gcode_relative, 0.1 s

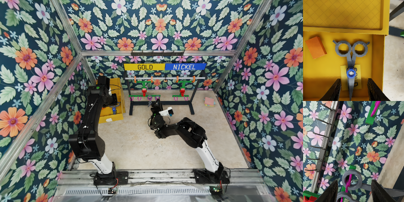R 444 0 182, 96 -25 14, 5 -32 -95, 53. L 390 319 245, 42 3 -91, 20 -98 7, 39. Camera -117 68 886, 63 -1 -77, -1 -100 0

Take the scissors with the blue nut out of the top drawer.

T1 G91 G1 X0.0 Y0.0 Z0.0 A0.0 B0.0 C0.0 S53.3
T2 G91 G1 X-0.7 Y1.1 Z-2.7 A0.0 B0.4 C0.0 S39.6
